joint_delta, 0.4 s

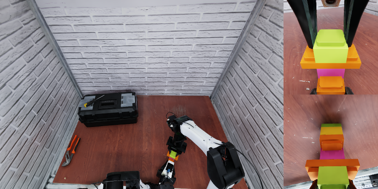R joints 23 102 76 -77 -13 46, 234 -167 91, -29 12 -95, -43 -90 1, 31. L joints -83 133 58 57 -57 -15, 197 -150 32, 89 -40 -20, -41 -91 -1, 30. Camera -53 -12 891, 69 4 -72, 3 -100 -3

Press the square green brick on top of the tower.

R500501521479500500518 L500500500500500503519
